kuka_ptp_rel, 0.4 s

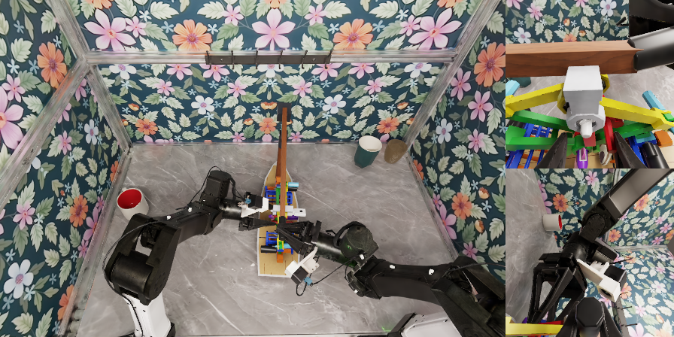R joints 38 82 22 64 -31 -88, 245 -8 211, 36 93 5, -1 -5 100, 18. L joints -21 104 56 13 66 47, 322 12 150, -4 -97 -25, -96 10 -25, 45. Camera -107 72 900, 63 -1 -78, -1 -100 0

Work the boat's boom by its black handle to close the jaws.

R: PTP_REL {A1 -0.03, A2 -0.21, A3 0.07, A4 -0.27, A5 -0.04, A6 0.00}
R: GRIP(4.6)
L: PTP_REL {A1 0.41, A2 1.28, A3 2.97, A4 -3.75, A5 0.84, A6 -2.29}
L: GRIP(45.8)
